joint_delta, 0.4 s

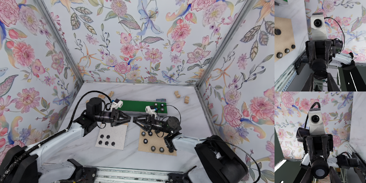R joints 30 89 27 73 -52 103, 240 -11 239, 13 98 13, -5 14 -99, 28. L joints -25 75 42 11 63 -71, 239 34 250, 3 -99 -17, -1 -17 99, 24. Camera -44 -36 809, 65 4 -76, 6 -100 -1

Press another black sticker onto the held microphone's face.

R500500500500500500494 L500503495509498494497
